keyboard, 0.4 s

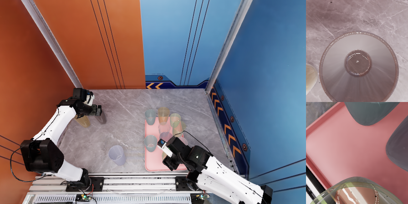R 76 753 237, -37 89 28, 61 0 79, 72. L -397 704 509, 0 88 47, 100 0 0, 93. Camera 880, -1 77 64, 100 1 0

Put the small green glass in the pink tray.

R> d5 f41 s4 k1 l1 x14 L> f33 w21 k2
